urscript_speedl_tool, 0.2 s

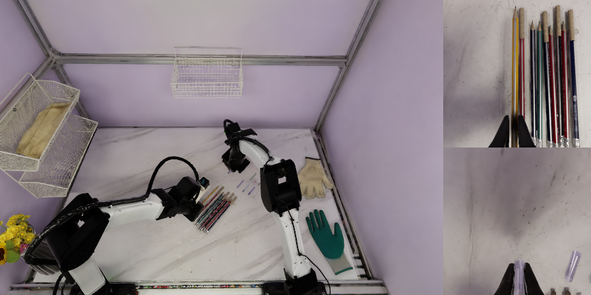R 57 862 582, -13 98 13, 75 18 -64, 10. L -84 862 406, 31 88 37, 77 0 -64, 6. Camera 906, 1 78 63, 100 -1 0

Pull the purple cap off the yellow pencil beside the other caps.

speedl(in_tool([0.124, 0.166, 0.023, -0.34, -0.02, 0.02]), a=5) # right
rq_move(255) # right
speedl(in_tool([-0.012, 0.063, 0.034, -0.01, -0.01, 0.01]), a=5) # left
rq_move(249) # left
